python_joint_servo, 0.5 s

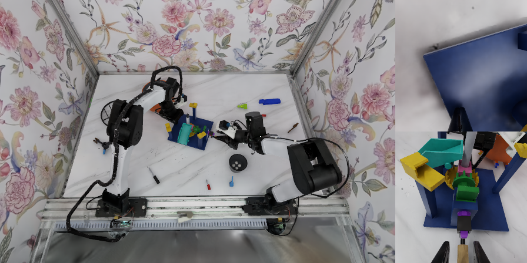R joints 16 86 31 14 -42 -41, 293 -100 83, 34 80 -50, 94 -31 15, 25. L joints -23 131 104 -60 12 11, 403 100 23, -4 -21 -98, -55 -81 20, 0. Camera -159 4 903, 50 -1 -87, -1 -100 0
right.servo_j([0.279, 1.502, 0.536, 0.238, -0.728, -0.723])
right.gripper.move(0.025)
left.servo_j([-0.396, 2.293, 1.812, -1.048, 0.218, 0.197])
left.gripper.move(0.000)

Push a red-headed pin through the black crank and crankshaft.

right.servo_j([0.427, 1.369, 0.685, -0.204, -0.579, -0.468])
left.servo_j([-0.398, 2.353, 1.796, -0.994, 0.210, 0.197])
